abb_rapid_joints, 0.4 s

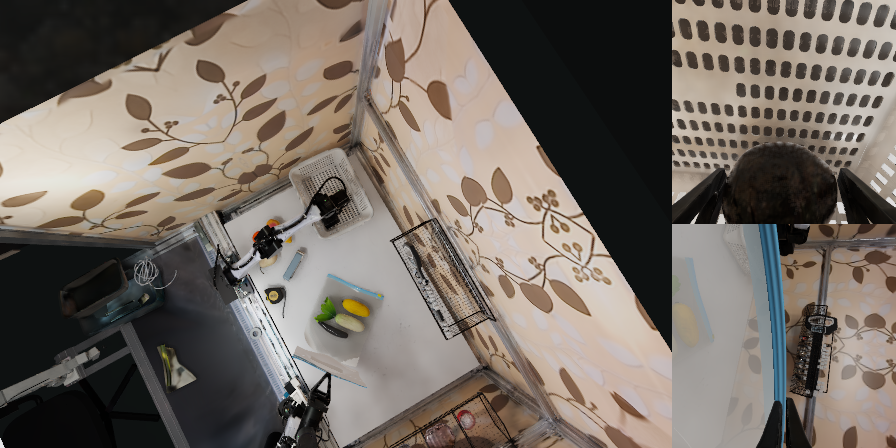R joints 28 37 56 -33 -9 -93, 211 -161 350, 77 59 -24, 18 15 97, 3. L joints 5 143 131 -79 0 3, 476 349 38, -2 0 -100, 3 -100 0, 86. Camera 421 165 1404, 5 9 -99, 87 -49 0
T_ROB_R: MoveAbsJ [28.4,36.9,56.2,-33.3,-8.7,-92.8], vmax, fine, tool0;
T_ROB_R: g_MoveTo 2.8;
T_ROB_L: MoveAbsJ [5.5,143.0,130.8,-79.3,0.3,2.7], vmax, fine, tool0;
T_ROB_L: g_MoveTo 86.0;

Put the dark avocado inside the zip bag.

T_ROB_R: g_MoveTo 0.0;
T_ROB_L: MoveAbsJ [5.6,143.5,130.4,-79.2,0.4,3.4], vmax, fine, tool0;
T_ROB_L: g_MoveTo 67.8;
